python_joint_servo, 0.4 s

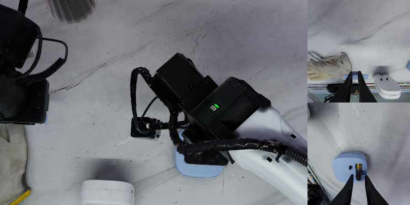R joints 44 102 74 -60 0 -45, 228 -75 68, 0 0 -100, 100 -2 0, 23. L joints -19 90 71 -70 0 -19, 258 212 111, 1 0 -100, -1 -100 0, 15. Camera 154 0 753, 19 1 -98, 4 -100 0
right.servo_j([0.767, 1.782, 1.288, -1.056, -0.001, -0.779])
right.gripper.move(0.023)
left.servo_j([-0.333, 1.574, 1.241, -1.224, -0.009, -0.329])
left.gripper.move(0.015)

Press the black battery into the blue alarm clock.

right.servo_j([0.731, 1.738, 1.236, -1.039, 0.002, -0.818])
right.gripper.move(0.000)
left.gripper.move(0.000)
